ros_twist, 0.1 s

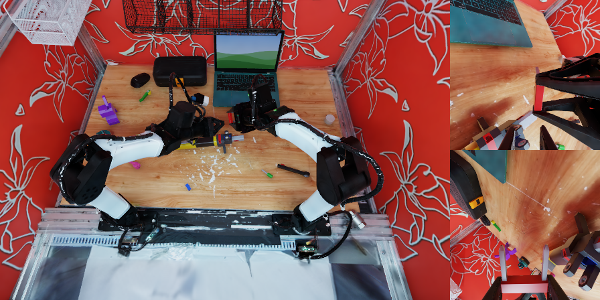R 354 -51 142, 42 61 -67, -74 -20 -64, 39. L 327 -6 140, 51 -73 -46, -37 -67 65, 25. Camera -154 -33 869, 46 0 -89, 2 -100 1

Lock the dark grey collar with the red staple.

right_twist: {linear: {x: 0.000, y: 0.000, z: 0.000}, angular: {x: 0.00, y: 0.00, z: 0.00}}
right_gripper: {position: 0.035}
left_twist: {linear: {x: 0.004, y: 0.000, z: -0.002}, angular: {x: 0.00, y: 0.00, z: 0.00}}
left_gripper: {position: 0.023}
